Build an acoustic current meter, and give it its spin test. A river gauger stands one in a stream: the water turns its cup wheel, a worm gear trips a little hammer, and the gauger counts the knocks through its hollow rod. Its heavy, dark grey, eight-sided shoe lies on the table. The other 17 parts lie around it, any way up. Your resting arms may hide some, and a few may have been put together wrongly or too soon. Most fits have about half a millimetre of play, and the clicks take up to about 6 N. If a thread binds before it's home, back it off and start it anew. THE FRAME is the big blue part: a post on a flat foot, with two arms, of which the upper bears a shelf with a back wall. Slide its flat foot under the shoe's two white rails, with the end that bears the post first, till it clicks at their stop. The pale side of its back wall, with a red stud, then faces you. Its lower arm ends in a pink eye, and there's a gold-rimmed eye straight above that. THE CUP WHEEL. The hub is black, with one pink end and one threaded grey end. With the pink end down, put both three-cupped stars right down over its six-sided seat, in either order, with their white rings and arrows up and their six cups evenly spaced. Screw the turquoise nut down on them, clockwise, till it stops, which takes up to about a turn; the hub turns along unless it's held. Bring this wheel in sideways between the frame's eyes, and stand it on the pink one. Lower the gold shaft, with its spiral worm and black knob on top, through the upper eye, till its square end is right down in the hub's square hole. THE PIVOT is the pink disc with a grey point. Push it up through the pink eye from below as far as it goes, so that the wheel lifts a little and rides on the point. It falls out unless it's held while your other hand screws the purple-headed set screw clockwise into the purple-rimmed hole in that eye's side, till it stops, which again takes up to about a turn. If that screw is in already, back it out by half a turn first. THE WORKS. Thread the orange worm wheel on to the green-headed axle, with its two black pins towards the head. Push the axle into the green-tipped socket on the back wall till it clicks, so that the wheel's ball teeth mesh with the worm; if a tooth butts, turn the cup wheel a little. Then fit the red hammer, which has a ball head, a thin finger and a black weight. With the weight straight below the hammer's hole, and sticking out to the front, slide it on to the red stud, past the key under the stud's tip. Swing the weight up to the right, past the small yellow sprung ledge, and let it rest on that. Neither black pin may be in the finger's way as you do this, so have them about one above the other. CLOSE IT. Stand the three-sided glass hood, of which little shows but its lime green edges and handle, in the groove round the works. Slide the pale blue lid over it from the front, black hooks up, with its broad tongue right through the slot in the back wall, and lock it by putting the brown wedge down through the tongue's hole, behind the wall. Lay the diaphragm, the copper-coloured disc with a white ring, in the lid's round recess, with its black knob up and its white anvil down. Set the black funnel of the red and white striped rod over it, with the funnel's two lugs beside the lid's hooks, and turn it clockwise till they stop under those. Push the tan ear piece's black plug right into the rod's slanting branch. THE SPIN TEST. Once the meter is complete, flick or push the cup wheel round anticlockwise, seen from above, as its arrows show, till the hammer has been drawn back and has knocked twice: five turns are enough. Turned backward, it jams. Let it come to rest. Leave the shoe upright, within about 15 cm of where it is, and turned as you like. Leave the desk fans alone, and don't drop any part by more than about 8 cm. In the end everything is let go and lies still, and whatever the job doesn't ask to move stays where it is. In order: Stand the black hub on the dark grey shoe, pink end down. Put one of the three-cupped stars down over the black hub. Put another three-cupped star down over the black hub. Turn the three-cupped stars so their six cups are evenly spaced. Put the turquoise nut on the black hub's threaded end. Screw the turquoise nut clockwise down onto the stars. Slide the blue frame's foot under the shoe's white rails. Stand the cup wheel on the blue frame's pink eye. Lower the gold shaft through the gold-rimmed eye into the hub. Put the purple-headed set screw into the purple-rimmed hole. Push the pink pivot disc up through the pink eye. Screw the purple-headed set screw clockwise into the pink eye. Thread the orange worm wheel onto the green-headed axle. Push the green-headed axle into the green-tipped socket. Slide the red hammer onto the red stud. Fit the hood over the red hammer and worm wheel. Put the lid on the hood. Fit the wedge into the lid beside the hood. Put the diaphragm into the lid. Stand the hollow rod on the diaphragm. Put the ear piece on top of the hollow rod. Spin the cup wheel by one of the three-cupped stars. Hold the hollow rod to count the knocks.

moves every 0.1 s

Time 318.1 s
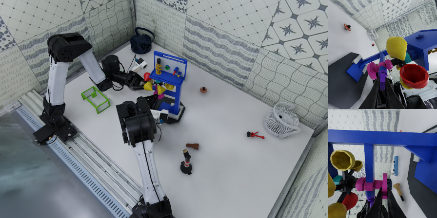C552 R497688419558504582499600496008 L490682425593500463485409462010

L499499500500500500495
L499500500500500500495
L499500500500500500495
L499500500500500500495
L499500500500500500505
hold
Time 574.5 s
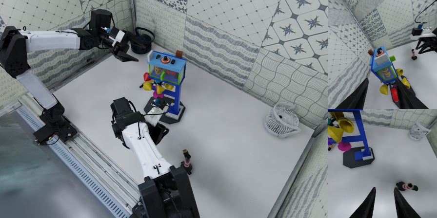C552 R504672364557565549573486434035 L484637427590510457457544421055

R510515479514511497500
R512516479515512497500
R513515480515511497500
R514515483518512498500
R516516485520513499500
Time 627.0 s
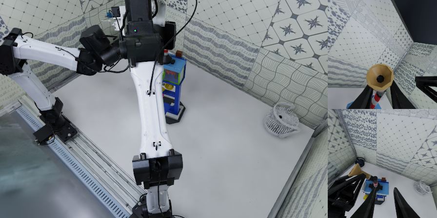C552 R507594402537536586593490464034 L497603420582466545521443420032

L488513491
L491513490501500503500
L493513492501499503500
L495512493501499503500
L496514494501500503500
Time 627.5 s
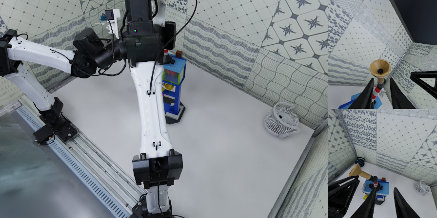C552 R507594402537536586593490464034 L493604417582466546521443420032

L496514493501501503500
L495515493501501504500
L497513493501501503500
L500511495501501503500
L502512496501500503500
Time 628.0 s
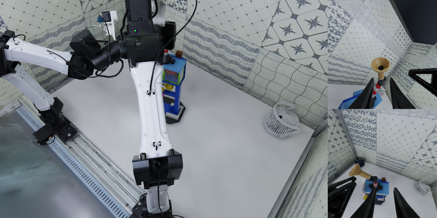C552 R507594402537536586593490464034 L491605416582466546521443420032

L503512496501500504500
L503512496501501504500
L503512496501501504500
L503511496501501503500
L503507497
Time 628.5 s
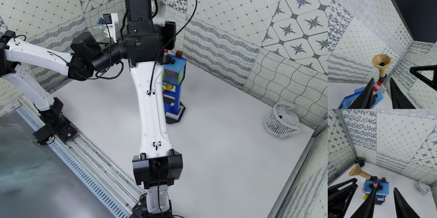C552 R507594402537536586593490464034 L491608416583468545522444420032

L502503498
hold
hold
hold
L501501499
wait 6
R494505497503497502500 L497510504503500505468
R487509494507494505500 L493518509506501509468
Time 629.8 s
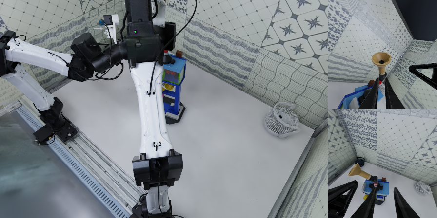C552 R506596401536537586593490465034 L491610415584469544522446419006

R483519487508492507500 L485527512508501513489
R479515481512490509500 L477527514509501513500
R477513480514489510500 L474526512509502513500
R486514482516488510500 L474528511509502514500
R495517486516488509500 L475531512509502515500
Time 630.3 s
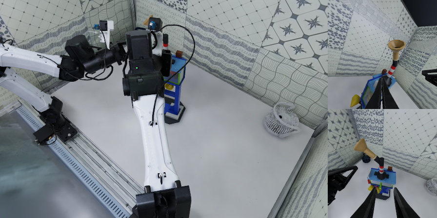C552 R501611393524535591597498475034 L482621420589479540529459414000

R500518488515488507500 L476532511509502515500
R505517492516488506500 L480533509509502514500
R506517494516486506500 L483534506509503513500
R507518494516485505500 L486535505508503513500
R501520499515485503500 L491537503508502513500
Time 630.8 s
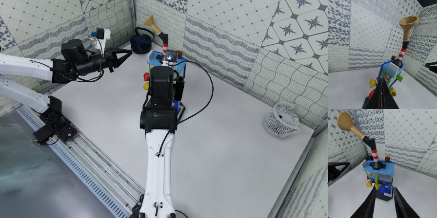C552 R509627387514527595598509483034 L474634424593491536533473409000

R495521503515485502500 L496537501508502512500
R492522506514486501500 L499539500507503511500
R493523508513488500500 L500538501507502511500
R494521508512490499500 L501536502507502510500
R494522510512491499500 L501531501507502509500
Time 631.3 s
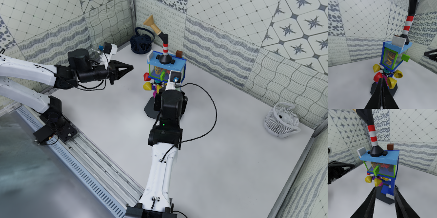C552 R509644389503520598599513495034 L474652422595506531532486406000

R496515509510493499500 L500520503506501505500
R497516508509494499500 L500519503506500505500
R497513507510494499500 L500518503506500504500
R497516506510495499500 L500520504506500505500
R497516505508495499500 L500518504505500504500
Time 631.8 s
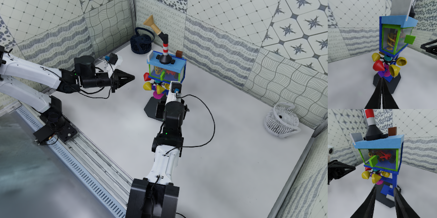C552 R509657392498516599599514500034 L474665421595516528529494405000

R497507503508496499500 L500509505504499502500
R499500502508497499500 L500504505504499500500
R499500501506497499500 L500501505503498499500
R499504501504498500500 L499501505502498499500
R498507500502498500500 L499501505
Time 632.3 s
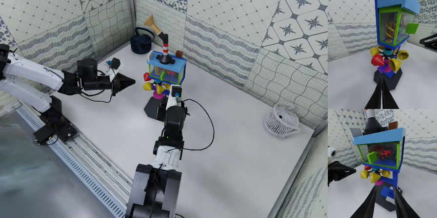C552 R509659393496511599599513502034 L474669421594520527528498404000

R498509499 L499499505502498498500
R498509499 L500500505502498499500
R499509499 L500500505
R499507499 L500498505501498499500
R499504499 L500497506501497498500
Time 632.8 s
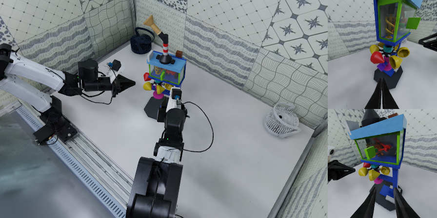C552 R509663393496511599599513502034 L474671421594522527528499404000

R498501499 L500495506501497498500
R498501498 L500495506501497498500
R498502498 L499494506501497498500
R498503498 L499494506501497497500
R498503498 L500494505501497497500
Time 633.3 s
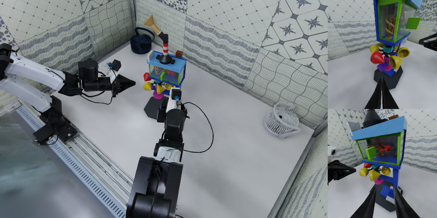C552 R509662393495510599599513503034 L474671421594521527528499404000

R499502499 L500495504501498498500
L499498503
L499500503
hold
hold
L501496515501499499500
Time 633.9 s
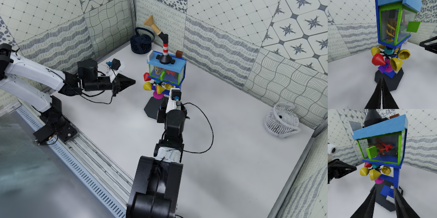C552 R509663393495510599599513504034 L474670422594519529530500405000

L503492529502499497500
L504490529502499497500
L518486503501502496500
L531483479500504495500
L539486468499503496500
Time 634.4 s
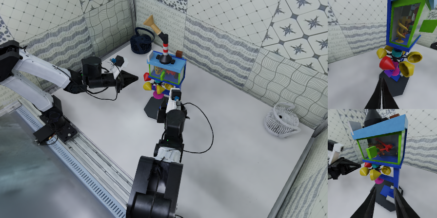C552 R509663393495510599599513504034 L478671426593519530531500405000

L530490478498500496500
L523490480498497497500
L521490476498496497500
L524490466498497497500
L520492474498497497500
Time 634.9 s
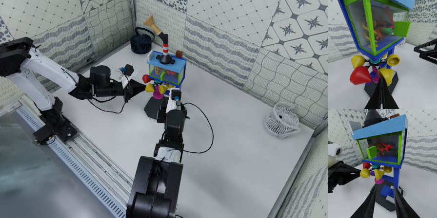C552 R509663393495510599599513504034 L488670412594519528528500404000

L512495475499496498500
L507495472499496499500
L507496462499498500500
L507496470
L492499495499498501500
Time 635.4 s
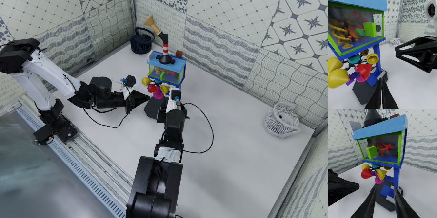C552 R509663393495510599599513504034 L491670399594519527527500404000

L477502515500498502500
L465504523500500503500
L469503517500502503500
L478504519500504503500
L485506520500504503500
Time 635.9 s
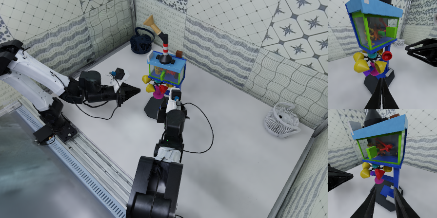C552 R509663393495510599599513504034 L480668409593517532533499405000

L487509523500504504500
L489506517500505503500
L492504510500506502500
L495505501500506502500
L496505499500506503500
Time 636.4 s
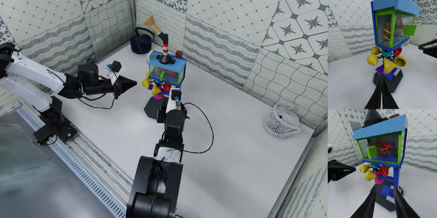C552 R509663393495510599599513504034 L476669418593517533533500406000

L497504500500505502500
L496503504500504502500
L496503504499503502500
L496503502499503502500
L496503502499503501500
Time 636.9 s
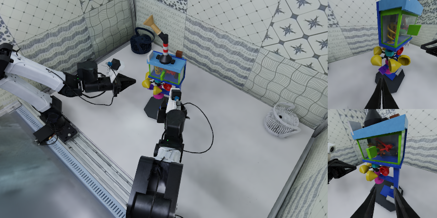C552 R509663393495510599599513504034 L475669422593517532533500406000

L496503502499503502500
L497504500499503502500
L498502497500504501500
L499503495500504502500
L499503496500503502500
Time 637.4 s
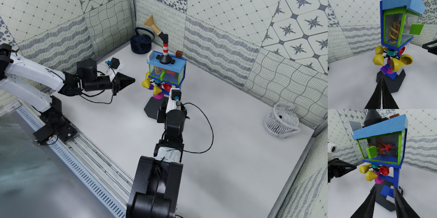C552 R509663393495510599599513504034 L474669423593517532532500405000

L499502496499503501500
L499502496499503501500
L499502497
L499503497
L500504499
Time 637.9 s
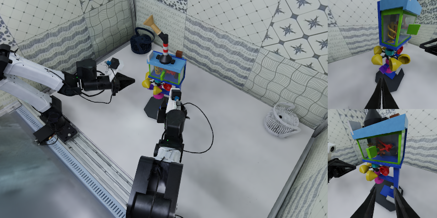C552 R509663393495510599599513504034 L474669422594518529530499405000

L500503500
hold
hold
L503497515501499499500
L506494529502499498500
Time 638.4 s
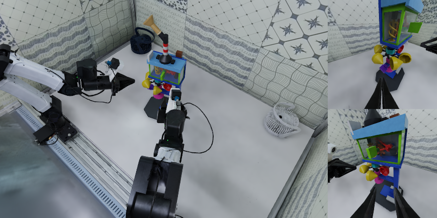C552 R509663393495510599599513504034 L473671424593520530531499405000

L507491529502499498500
L521483505502501495500
L532477482502502493500
L539481471501501493500
L531483481500497493500
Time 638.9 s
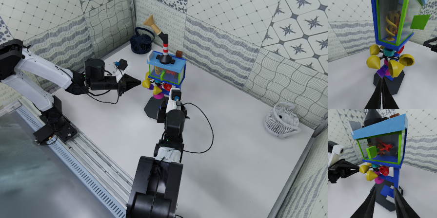C552 R509663393495510599599513504034 L481672421594522526527500404000

L525483484499494493500
L523482481499493493500
L525483471499494494500
L521485478499494494500
L514487478499494495500
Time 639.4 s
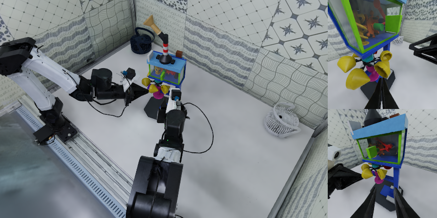C552 R509663393495510599599513504034 L489672409594522526527500404000

L509489475499494496500
L509490465499496496500
L508491472499496497500
L493493497499496498500
L479493517500496498500
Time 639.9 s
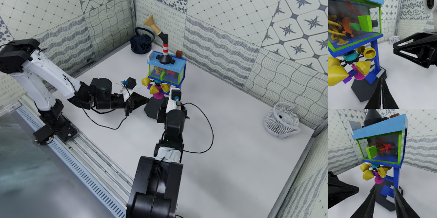C552 R509663393495510599599513504034 L489672399594522526526501403000

L467494526500498498500
L471496520
L479497521
L486500523501502500500
L488501526
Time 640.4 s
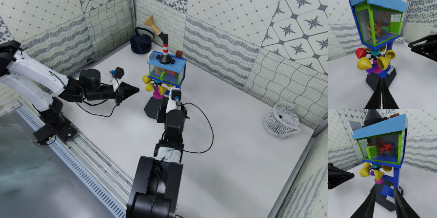C552 R509663393495510599599513504034 L478670412593519531531500405000

L490500520501502500500
L493498512500503500500
L495497509500503499500
L496498508
L497499506
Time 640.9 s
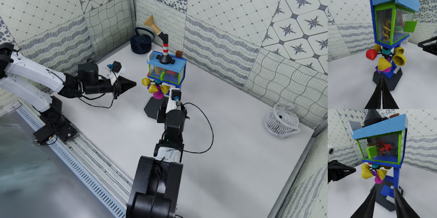C552 R509663393495510599599513504034 L475670419593519531532499405000

L497498505
L497497504
L497496505
L497497505
L498498503
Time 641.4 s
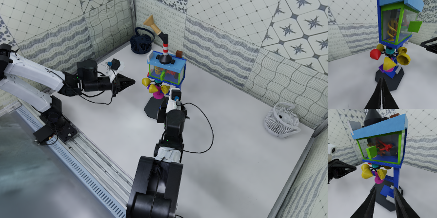C552 R509663393495510599599513504034 L474670422593519530531499405000

L499498501
L500498499
L500498499
L500497499
L500498499
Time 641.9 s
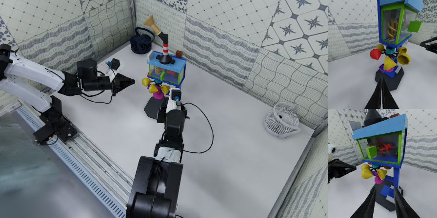C552 R509663393495510599599513504034 L474670422594519529530499405000

L500498500
hold
hold
L504496514501499499500
L508494528
L512492540502499497500
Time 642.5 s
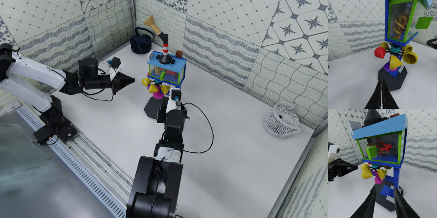C552 R509663393495510599599513504034 L473672428592522531532499405000

L515485532503501495500
L523481504503503493500
L530481481502503493500
L535484468500501494500
L528487478499497495500
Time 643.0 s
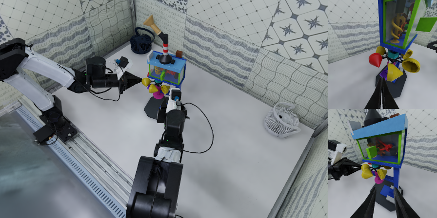C552 R509663393495510599599513504034 L482671424594521526527500404000

L520488481499494495500
L516488479499493495500
L516489470499494496500
L514489478499494496500
L506491480499493497500
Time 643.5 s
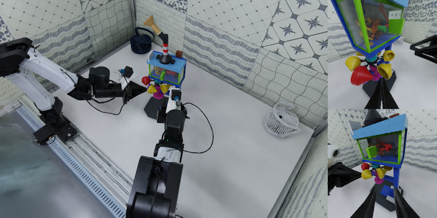C552 R509663393495510599599513504034 L487671411594520526526500404000

L500495477499494498500
L497497467499496499500
L495498474498496499500
L484499501499496500500
L474501525500495500500
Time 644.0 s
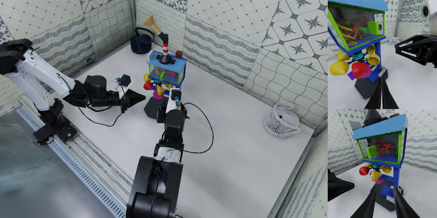C552 R509663393495510599599513504034 L485670401595519526526500403000

L468502535500497501500
L477501525
L486503518500503502500
L493505515500503502500
L494507517500503502500
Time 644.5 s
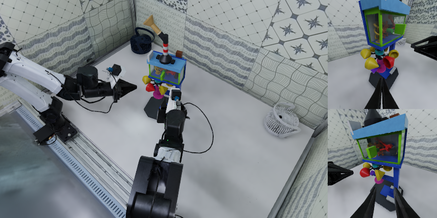C552 R509663393495510599599513504034 L476669414593518530531500405000

L495504515
L496501510
L498499507500502500500
L498500505
L498501506
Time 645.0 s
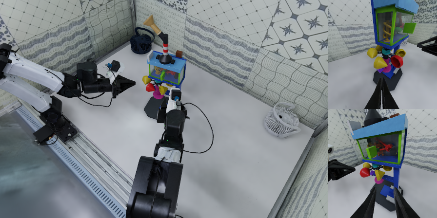C552 R509663393495510599599513504034 L474669419594518530530500405000

L498501507
L498500506
L499500504
L499500503
L500500502
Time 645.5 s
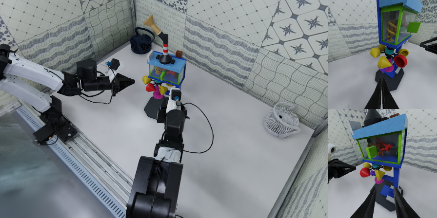C552 R509663393495510599599513504034 L474670422594519530530500405000

hold
hold
hold
hold
L505498515501499499500
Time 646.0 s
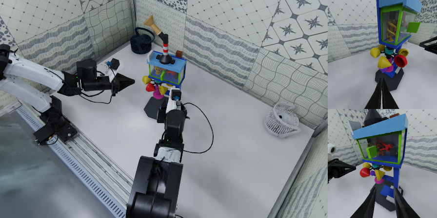C552 R509663393495510599599513504034 L473670422594519529530500404000

L511496529
L517493539502500498500
L518484530503502495500
L526480504502503493500
L533482483501502493500
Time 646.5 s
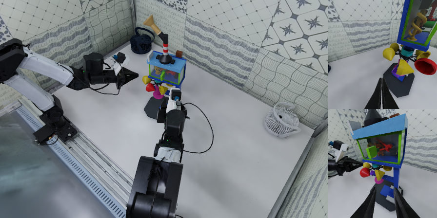C552 R509663393495510599599513504034 L478672432593522531532500405000

L535486476500500494500
L524489473499497495500
L511490472499495496500
L505491467499494497500
L501492476499494497500
